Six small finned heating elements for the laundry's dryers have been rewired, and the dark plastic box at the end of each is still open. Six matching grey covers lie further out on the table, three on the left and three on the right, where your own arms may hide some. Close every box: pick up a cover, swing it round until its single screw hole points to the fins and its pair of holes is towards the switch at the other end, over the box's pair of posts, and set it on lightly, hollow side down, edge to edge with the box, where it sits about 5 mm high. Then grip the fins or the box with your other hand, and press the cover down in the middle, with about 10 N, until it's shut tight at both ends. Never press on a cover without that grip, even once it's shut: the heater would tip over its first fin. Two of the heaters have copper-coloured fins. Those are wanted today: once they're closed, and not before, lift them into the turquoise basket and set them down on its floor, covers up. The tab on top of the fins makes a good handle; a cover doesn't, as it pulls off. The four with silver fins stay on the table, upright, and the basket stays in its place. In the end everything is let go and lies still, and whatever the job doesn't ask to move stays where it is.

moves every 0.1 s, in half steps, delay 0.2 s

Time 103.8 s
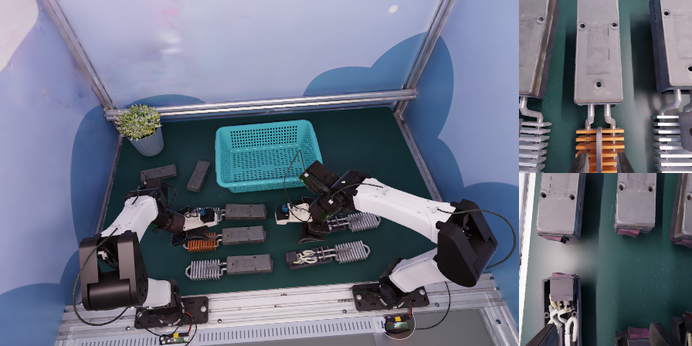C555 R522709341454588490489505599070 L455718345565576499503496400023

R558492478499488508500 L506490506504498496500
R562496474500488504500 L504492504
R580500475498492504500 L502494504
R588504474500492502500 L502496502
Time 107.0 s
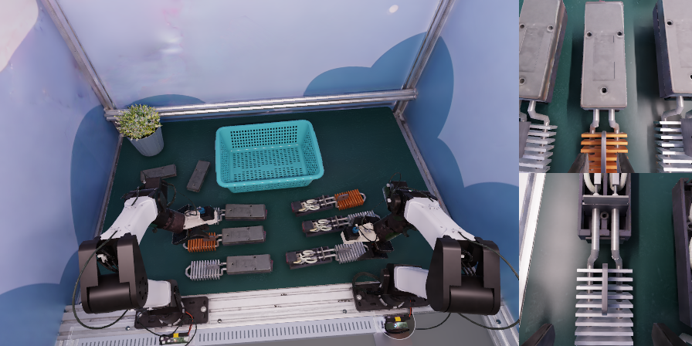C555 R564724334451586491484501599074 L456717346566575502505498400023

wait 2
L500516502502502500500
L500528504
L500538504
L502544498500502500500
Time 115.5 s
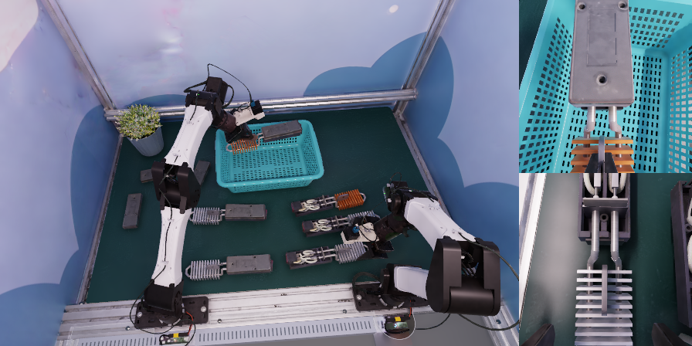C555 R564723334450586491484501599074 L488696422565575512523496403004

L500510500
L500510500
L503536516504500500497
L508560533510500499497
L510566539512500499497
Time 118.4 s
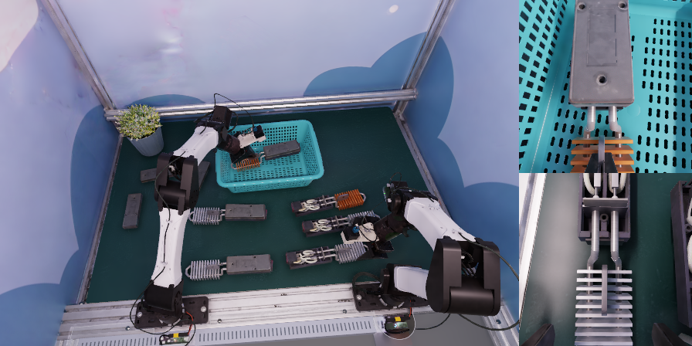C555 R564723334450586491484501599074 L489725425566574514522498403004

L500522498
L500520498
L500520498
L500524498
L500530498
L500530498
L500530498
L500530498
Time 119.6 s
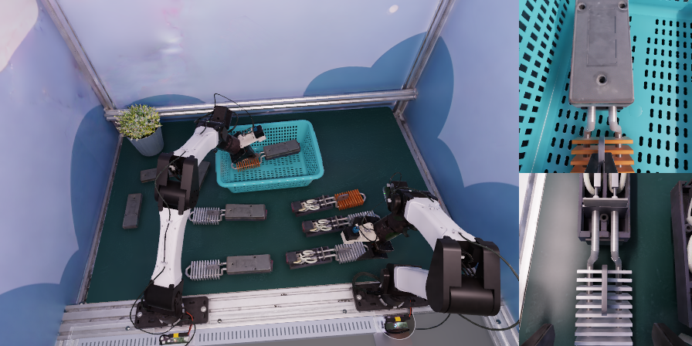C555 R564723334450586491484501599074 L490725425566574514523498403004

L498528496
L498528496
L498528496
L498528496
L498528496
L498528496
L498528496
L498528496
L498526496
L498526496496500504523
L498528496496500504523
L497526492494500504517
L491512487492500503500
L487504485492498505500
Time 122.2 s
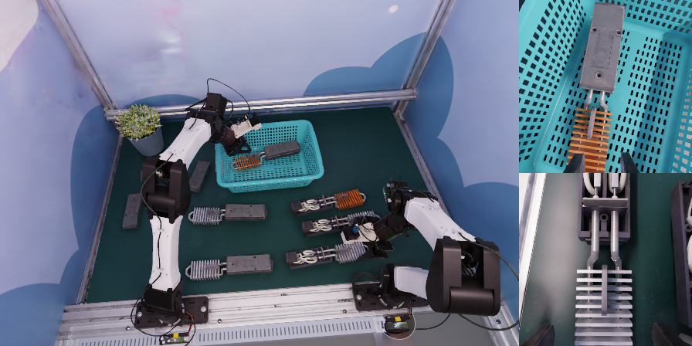C555 R564723334450586491484501599074 L483706419559578521540495408030

L432442500514468501505
L430448496514468501505
L413456478512462503500
L426450493514468503500
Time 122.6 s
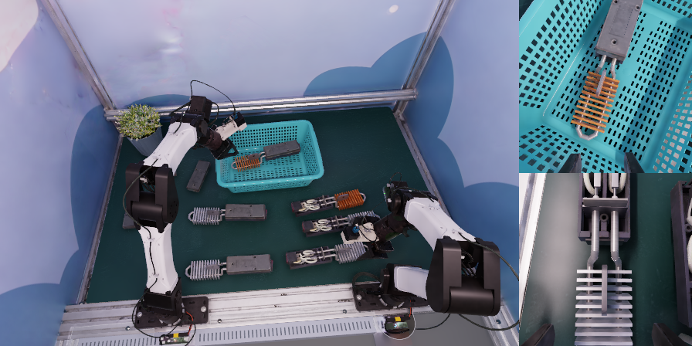C555 R564723334450586491484501599074 L472704414554580528553494416035

L426448497516468503505
L424454495516468503505
L409466480512464503500
L424462491512468503500
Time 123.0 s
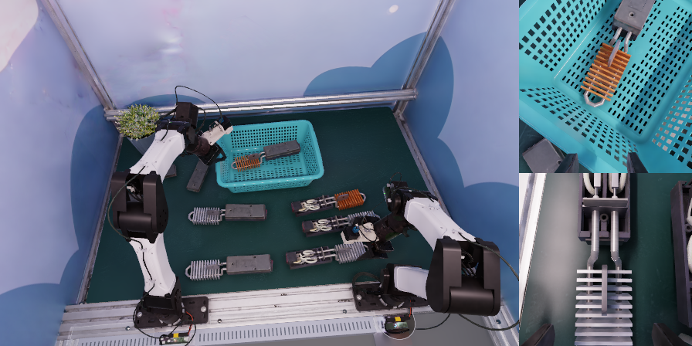C555 R564723334450586491484501599074 L462703409548581533564493424039

L424460495514468503505
L424464493514468505505
L409472480512464505500
L425468489512470505500
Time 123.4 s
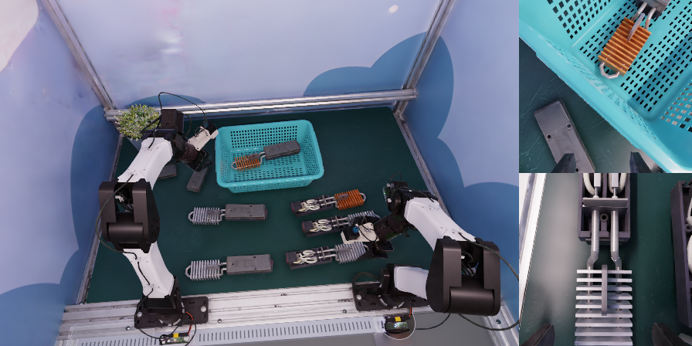C555 R564723334450586491484501599074 L451704404542582538574493433043

L424468491514468505505
L424472491514468505505
L409480480510464507500
L424474491512470507500
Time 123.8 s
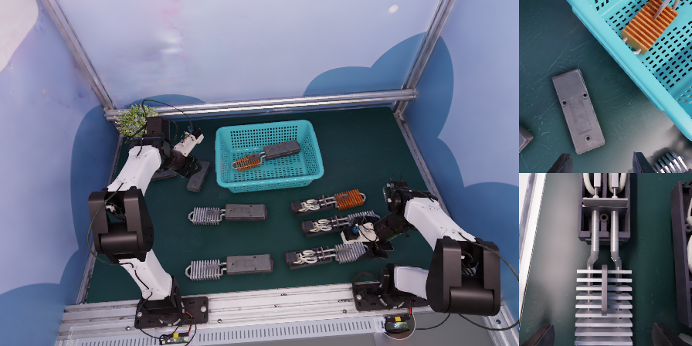C555 R564723334450586491484501599074 L441704400537583542581493442046

L424474493514470507505
L423480489512468507505
L407486480512462507500
L425480489512470507500
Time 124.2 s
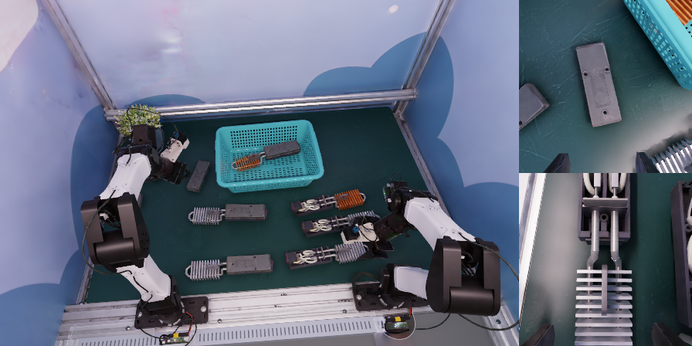C555 R564723334450586491484501599074 L430707395529584545589493455051

L427480489512470507505
L423482489512470507505
L407490480511464509500
L425484487511470509500
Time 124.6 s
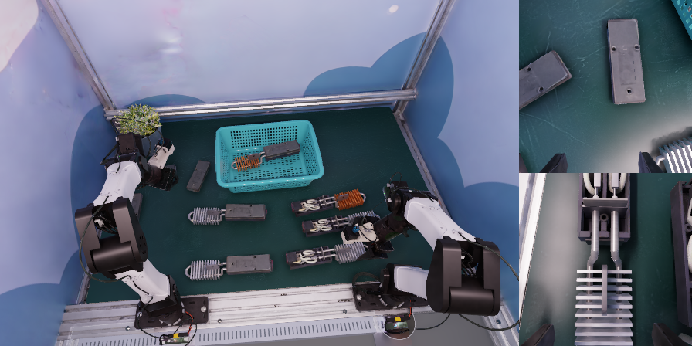C555 R564723334450586491484501599074 L421709391523585547594493466054

L425484489511470509505
L420486491511470509505
L405494482511464511500
L423488487511470511500
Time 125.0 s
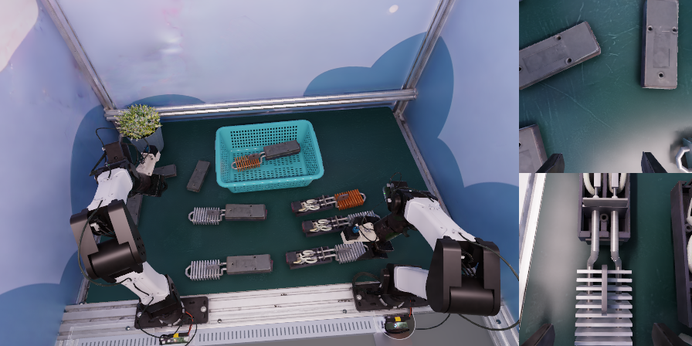C555 R564723334450586491484501599074 L409713386516586548598493480060

L427492487509472511505
L427494489509472509505
L419500483509470509500
L427502485507472508500
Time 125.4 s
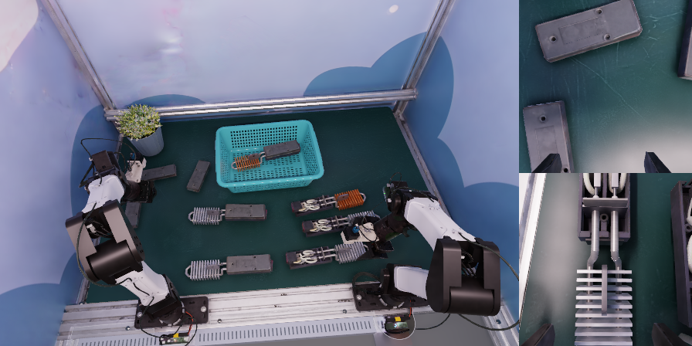C555 R564723334450586491484501599074 L400716382509587549600493493064

L442508490507480508500
L454510497505488508500
L460514497506490506500
L464512500506492506500
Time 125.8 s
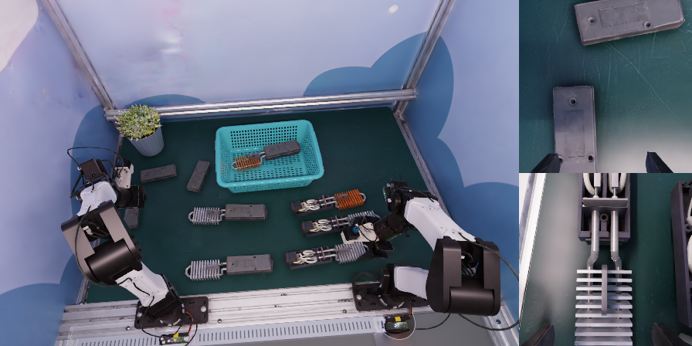C555 R564723334450586491484501599074 L392719379504587550600494503065

L466508502506494506500
L470502504505496508500
L472502504508498506500
L472502502508498506500
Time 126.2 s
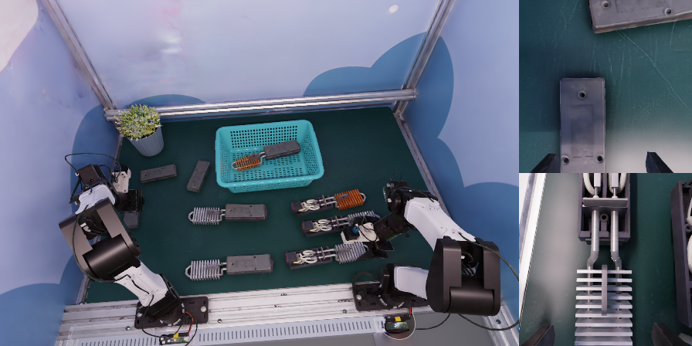C555 R564723334450586491484501599074 L389723377503587549600494506065

L472504502506498506500
L478498505506498506500
L482494507508498506500
L483488509508498506500
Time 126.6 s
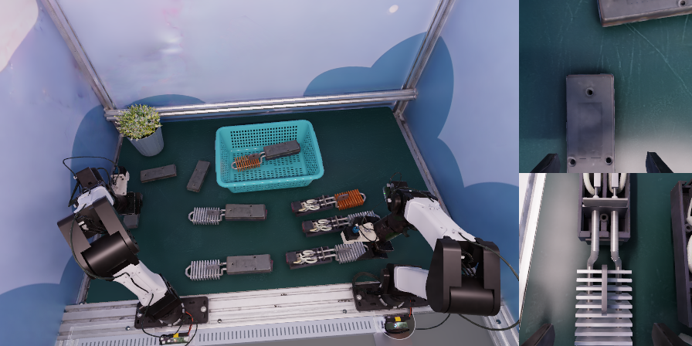C555 R564723334450586491484501599074 L387725376502587548600494506065

L484488507508498506500
L481486509508496504500
L483486509508496504500
L486488507506498504500
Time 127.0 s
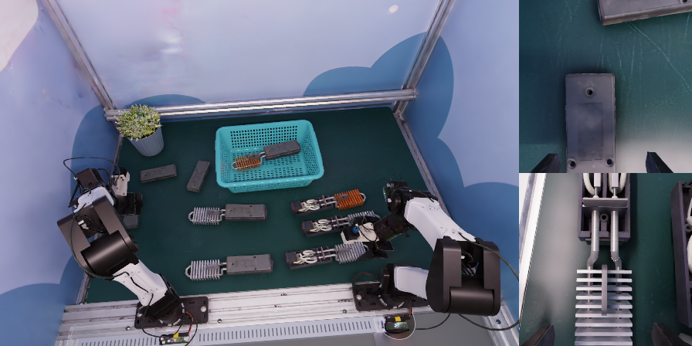C555 R564723334450586491484501599074 L387726376502587549600494505065

L490490505506498504500
L494490504
L496492502
L500494500
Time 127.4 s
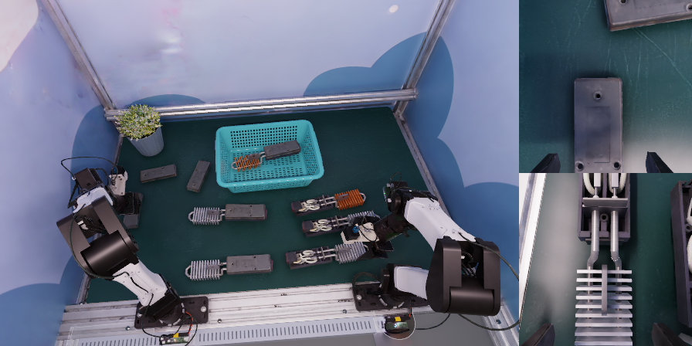C555 R564723334450586491484501599074 L385725377500586550600496506065

L500496500
L500496498
L500494500
L500496500
hold
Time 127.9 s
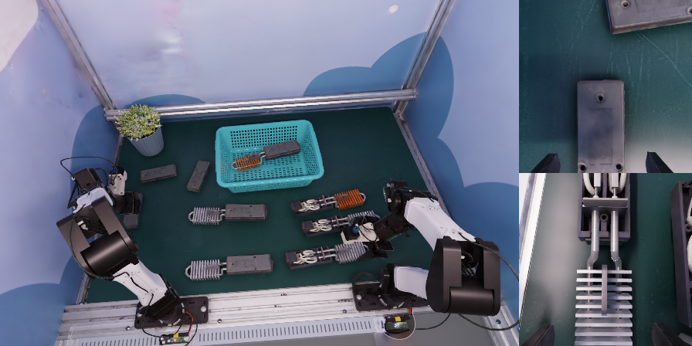C555 R564723334450586491484501599074 L385725377500586551600496506065

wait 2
R502512504502500498500
R505522508504500498500
R510530507 L498516500
R510536499 L496528502
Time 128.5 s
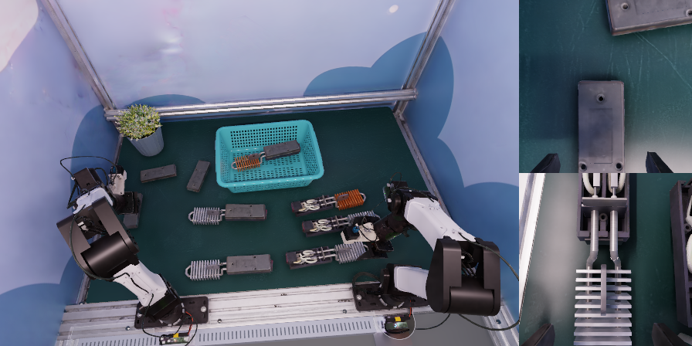C555 R564724335450586492484500599074 L385724377499586552600497506065

R510534497 L494536502
R508530497 L494540504500500500500
R506522496 L494536504
R504520494 L498536500
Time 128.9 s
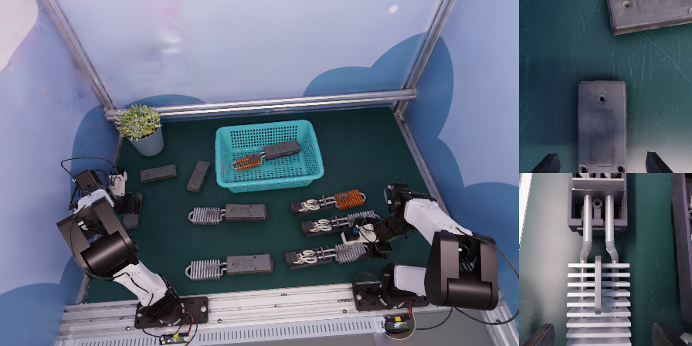C555 R565727335450586493485499599074 L384726377499585552600498507065

R504522492498498498500 L498532500
R507524490 L500534498
R507526490 L502538498496500496500
R507524490496498500500 L502538498494500496500
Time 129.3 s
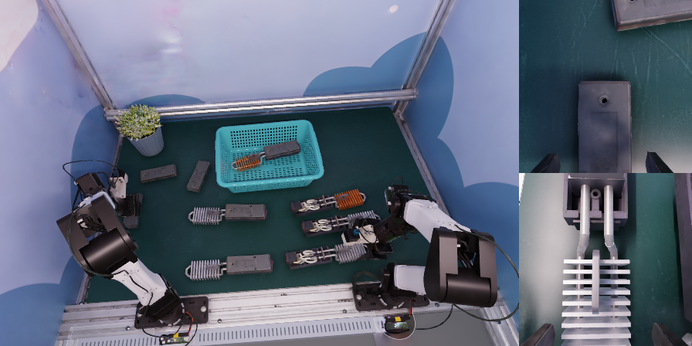C555 R566729336450586494485499599074 L384729378498585553600498507065

R504522492 L502532498494500496500
R504516492 L502526498
R503512492 L502522496
R501510490 L502520496
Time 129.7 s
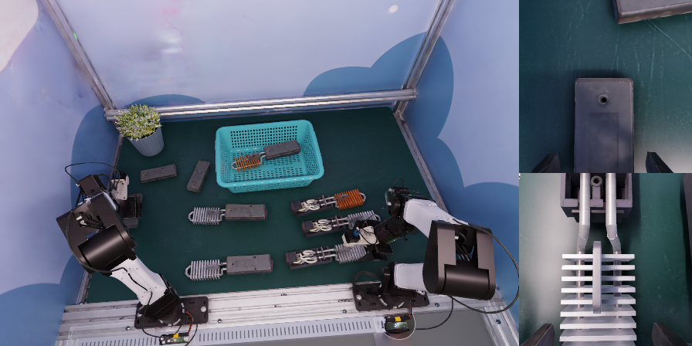C555 R566731336450586493485500599074 L384731377498585553600498507065

R501510488 L504522496
R501510488 L504518496
R501508490 L502512498
R500504496
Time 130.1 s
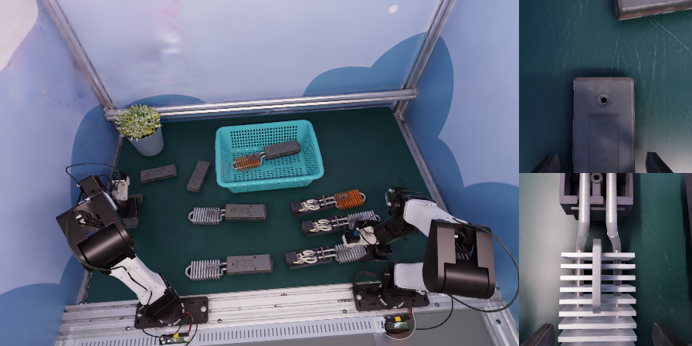C555 R566732335450586493485500599074 L384733377499586552600497507065

hold
hold
hold
R500500498500500500462 L500498500500500500465
R500500498500500500462 L500498500500500500465
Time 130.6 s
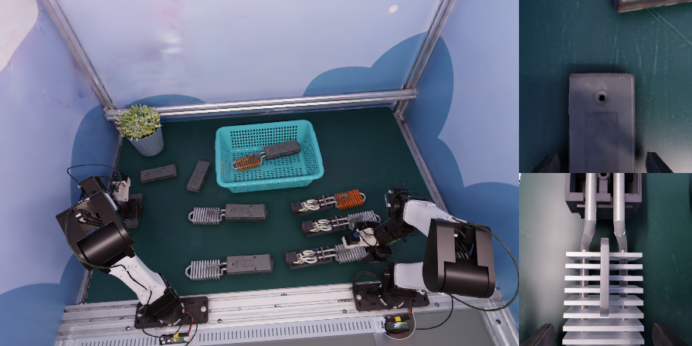C555 R567733335450586492484500599074 L384734377500586551600496507065

R500500498500500500479 L500500500500500500480
R500500500500500500484 L500498500500500500487
R500500500500500500484 L500500500500500500486
R500500500500500500484 L500500500500500500486
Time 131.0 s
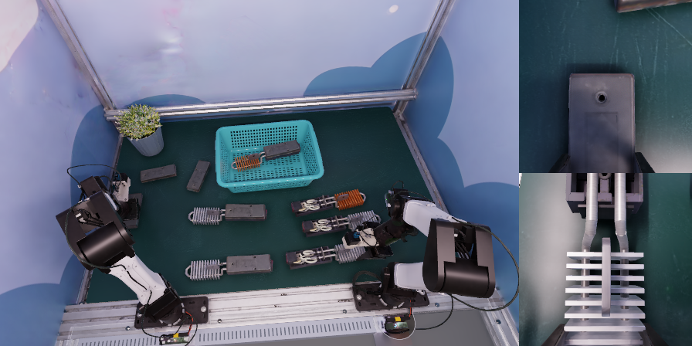C555 R567733334450586491484501599053 L384734377500586551600496507045

L517482487
L534464474496500500490
L560454466
L576448465
L584454467
L584466465496502498490
L583472463494504498490
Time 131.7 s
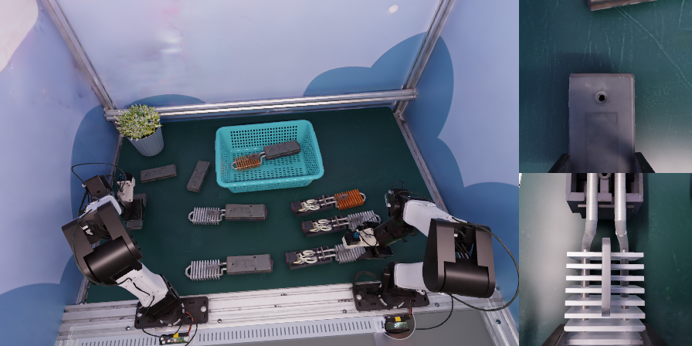C555 R567733334450586491484501599053 L392728373500586551600497506045

L584476463494508498490
L564482470496506498490
L564482468496512498490
L568480468496516500490
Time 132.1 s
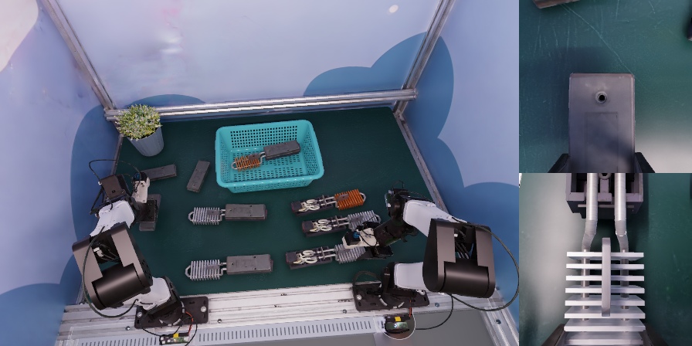C555 R567733334450586491484501599053 L406723369504586550600496500045

L584476465496524500490
L564480472496518500490
L560484468496518500490
L566486466496520502490
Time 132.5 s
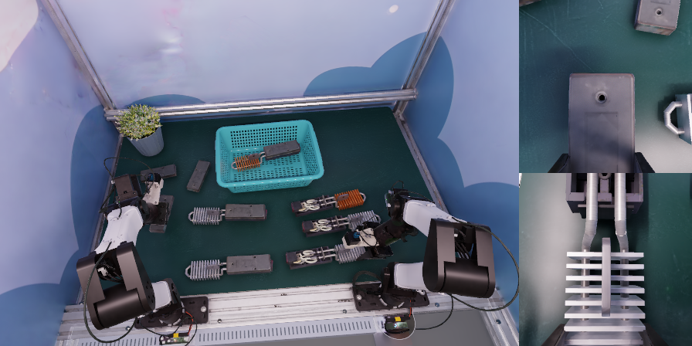C555 R567733334450586491484501599053 L417720366509586550599495489045

L584480463498526502490
L588476464500526502490
L583480461498524502490
L579484461496524502490
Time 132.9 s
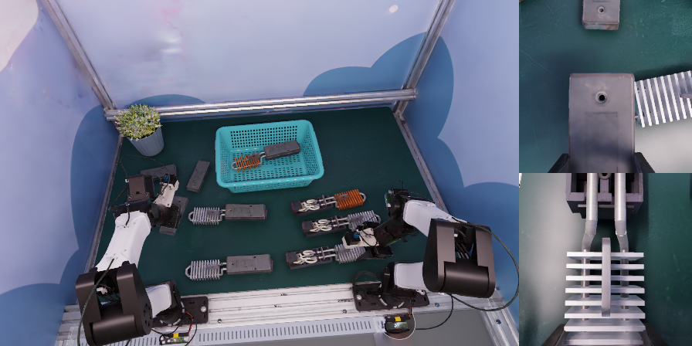C555 R567733334450586491484501599053 L429717363516586548597496475045

L579486461496522502490
L579484463498522502490
L578480465500522502490
L548482477502512502490
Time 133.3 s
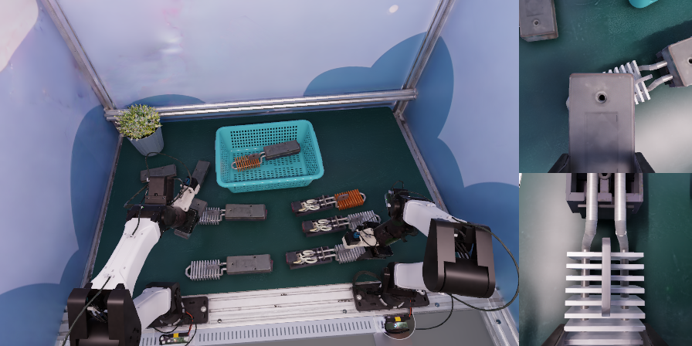C555 R567733334450586491484501599053 L443714358524586544591496459045

L547480481504512502490
L555476483506514502490
L577470479506520500490
L557468488506514498490
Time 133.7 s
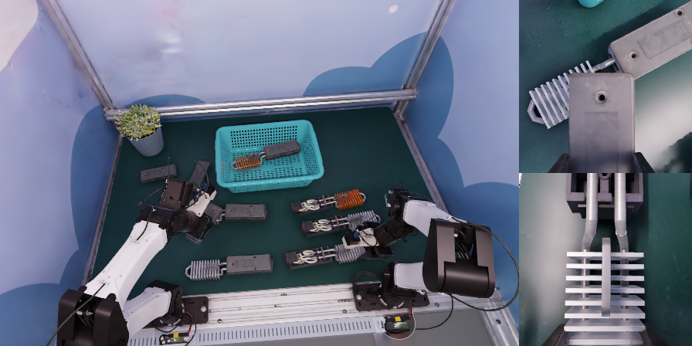C555 R567733334450586491484501599053 L454714354529587540585496448045

L555468493506512498490
L559472490506514498490
L579474483504520498490
L561476488504514498490
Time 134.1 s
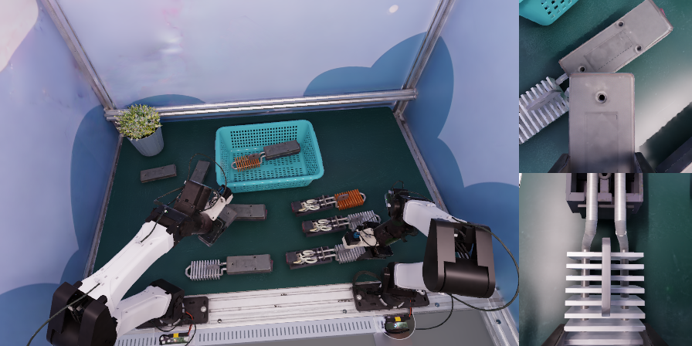C555 R567733334450586491484501599053 L465711350534587537578496438045

L561476494506512496490
L569476492506516496490
L585474489508522497490
L570474496508516495490
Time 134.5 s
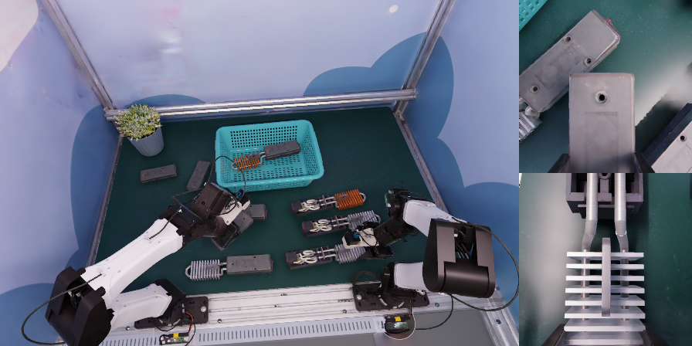C555 R567733334450586491484501599053 L476710346538587531570495429045

L570474498508514493490
L576474495508516493490
L593476490508522495490
L574476495508518493490
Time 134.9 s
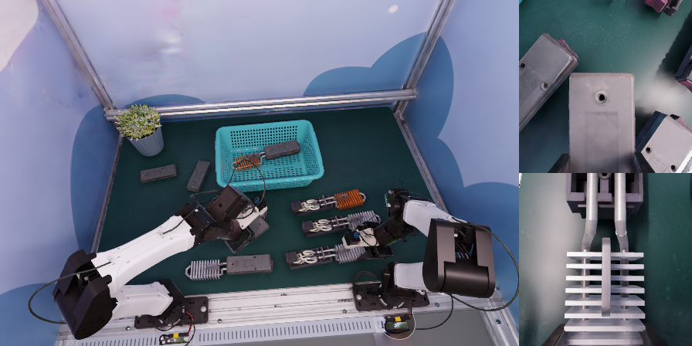C555 R567733334450586491484501599053 L487710343541587526561494421045

L572476497506518492490
L577476493506520492490
L595478488506526494490
L577480487506522492490
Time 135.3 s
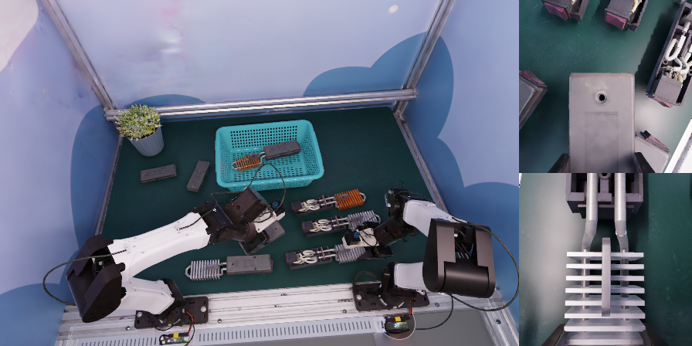C555 R567733334450586491484501599053 L498710340544587521551495414045

L577480487506522492490
L581480485504524492490
L599480482504530492490
L579482485504524492490
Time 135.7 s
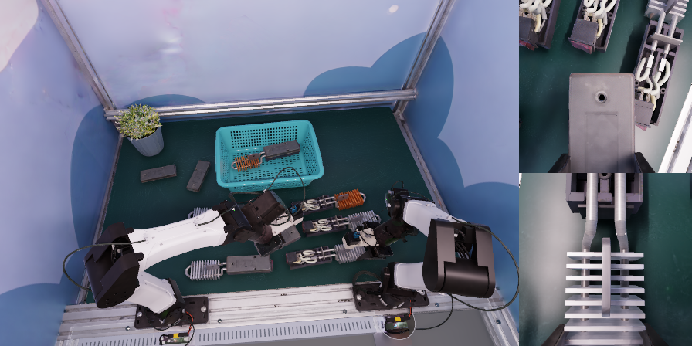C555 R567733334450586491484501599053 L509710337546587516542495409045

L571488484506524492490
L565494486506524492490
L571496486506524492490
L567496486504522492490
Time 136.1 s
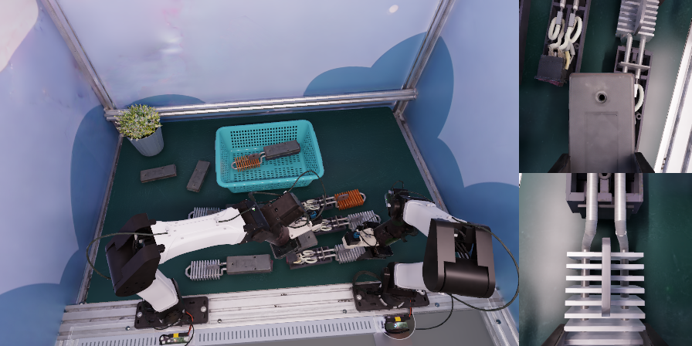C555 R567733334450586491484501599053 L519710335548587511532494405045

L551490491504518492490
L539492492504514492490
L530496494504510492490
L526502494504510494490
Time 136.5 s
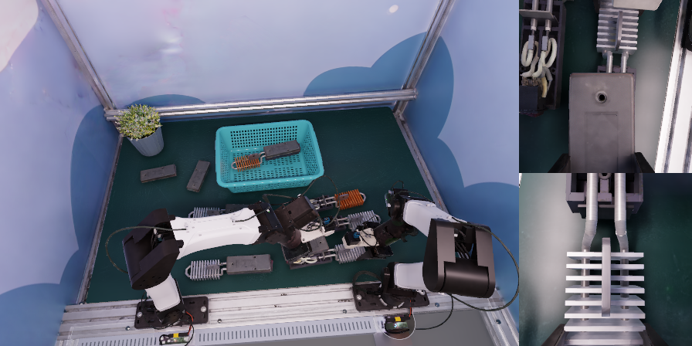C555 R567733334450586491484501599053 L527713333549587506522495403045

L524504494504510494490
L522506493504508496490
L521506491502508496490
L519510491502508496490
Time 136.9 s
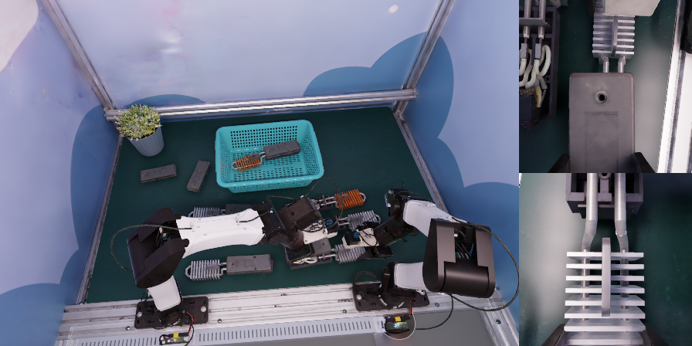C555 R567733334450586491484501599053 L529715333549587506520495402045

L516506493502508496490
L514502493502506496490
L511500491502506498490
L509500491
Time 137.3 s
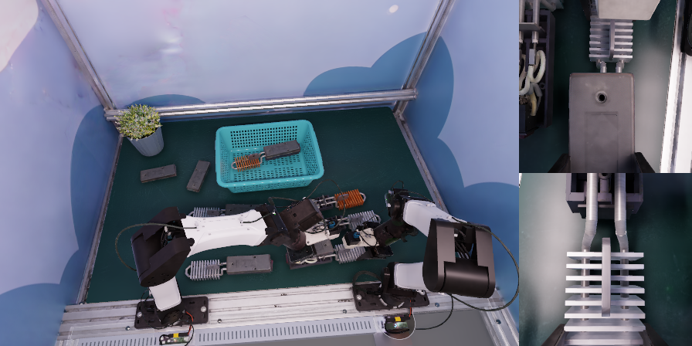C555 R567733334450586491484501599053 L530716333550587505518495402045

L506500492
L506498492
L506498494
L504498496
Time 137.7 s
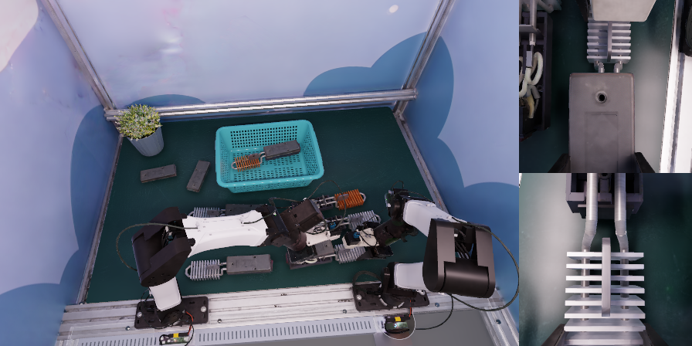C555 R567733334450586491484501599053 L531716332550586505517496402045

hold
hold
hold
L504506498500500498490
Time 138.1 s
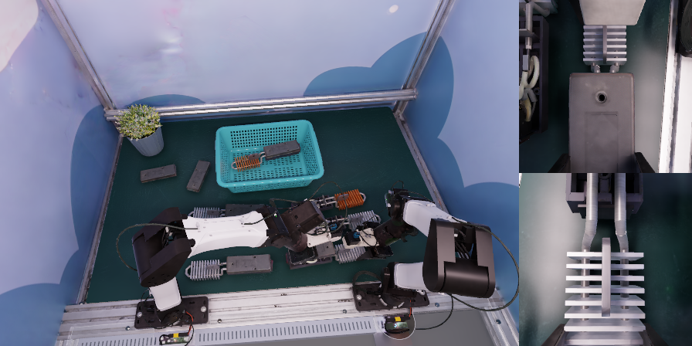C555 R567733334450586491484501599053 L531716332550586505516496401045

L506512496500500496490
L506516494
L500520494
L498520498
L496518500
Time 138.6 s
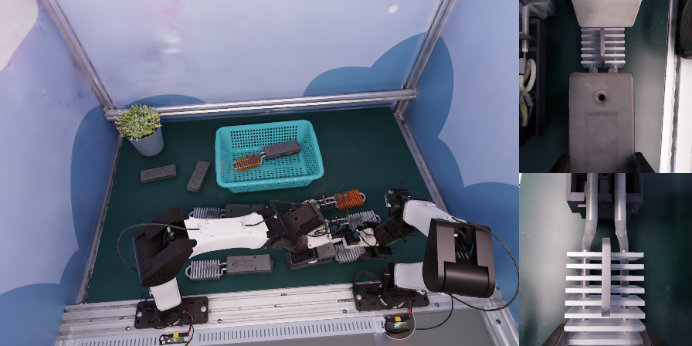C555 R567733334450586491484501599053 L532718331552585505515497401045

L498516500
L498510500
L498506500
L498504500
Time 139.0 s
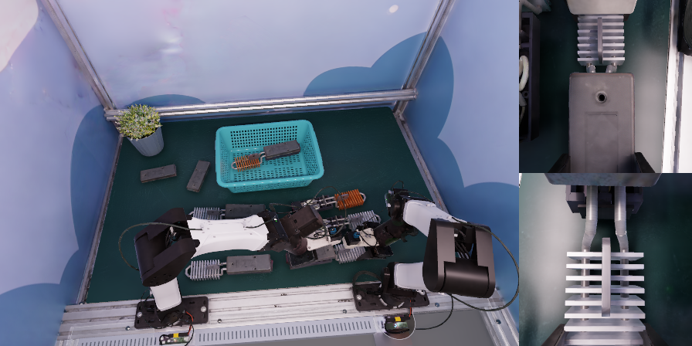C555 R567733334450586491484501599053 L532720331552585505515497401045

L496504500
L496504500
L496504500
hold
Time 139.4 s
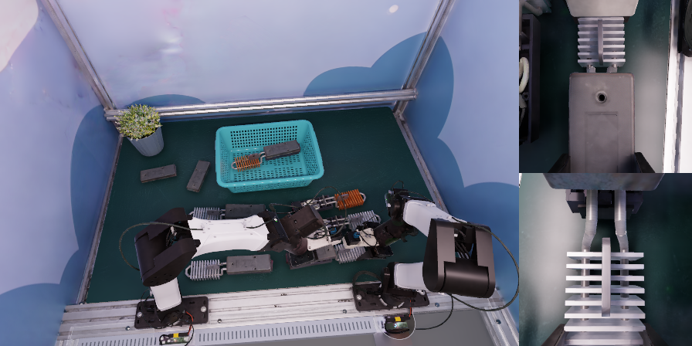C555 R567733334450586491484501599053 L532720331552585505515497401045

hold
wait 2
L498506500500498502490
L498512500500498504490
L498514500
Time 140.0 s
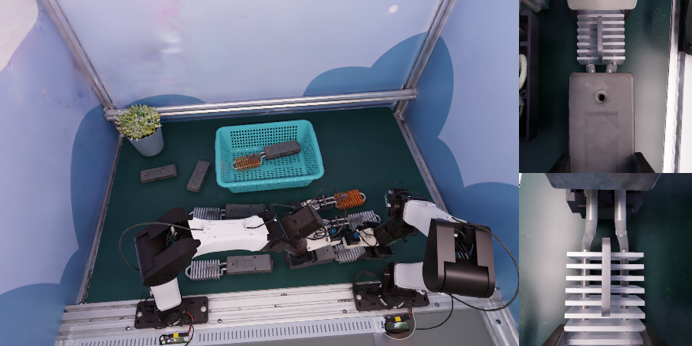C555 R567733334450586491484501599053 L532721331552585505515496401045

L498518500500500506490
L498518500
L498512500
L498508500
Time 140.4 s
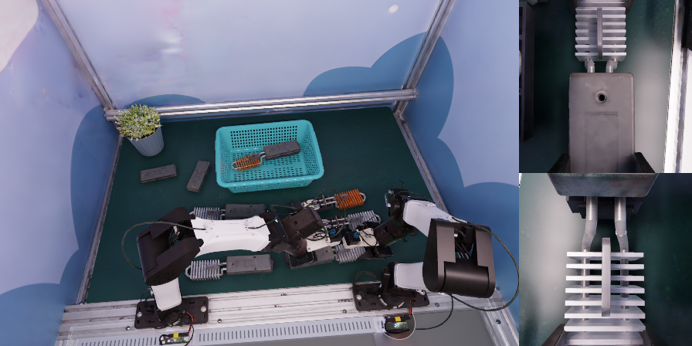C555 R567733334450586491484501599053 L532723331550586504516496401045

L498508500
L498508500
L498508500
L498508500
L500506500
L500506500
L498510500
L498514502500500500490
L488526497498500506490
L480536493495500510490
L477540490495500512490
L477538490495500514490
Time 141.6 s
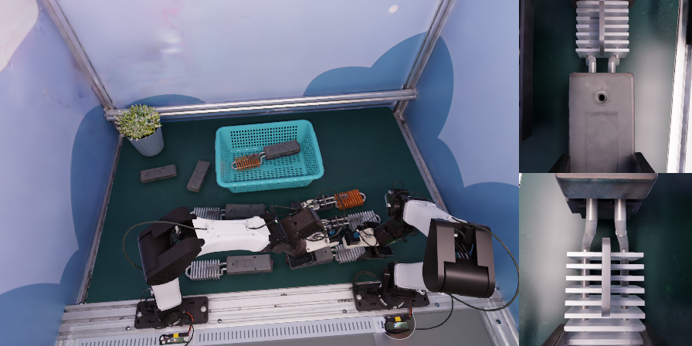C555 R567733334450586491484501599053 L531724331550586505516496401045

L471542488493500518490
L467546486493500520490
L463550486491500521490
L461554483490500523490
L457560481490500525490
L453564481488500527490
L453564481488500527490
L453558479488500525490
